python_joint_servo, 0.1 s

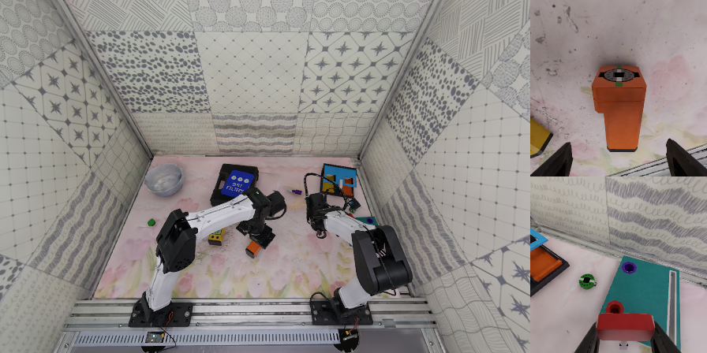R joints 14 90 46 -31 61 72, 303 -383 97, 31 -82 -47, -93 -37 3, 45. L joints -54 122 105 -78 0 -18, 229 -10 84, -6 6 -100, -59 -81 -1, 85. Camera -106 -40 878, 63 -1 -78, -1 -100 1
right.servo_j([0.239, 1.577, 0.802, -0.539, 1.067, 1.255])
right.gripper.move(0.045)
left.servo_j([-0.943, 2.123, 1.826, -1.359, -0.007, -0.311])
left.gripper.move(0.085)

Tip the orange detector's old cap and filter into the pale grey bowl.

right.servo_j([0.197, 1.606, 0.755, -0.253, 1.222, 1.077])
right.gripper.move(0.034)
left.servo_j([-0.945, 2.125, 1.828, -1.358, -0.008, -0.319])
left.gripper.move(0.084)
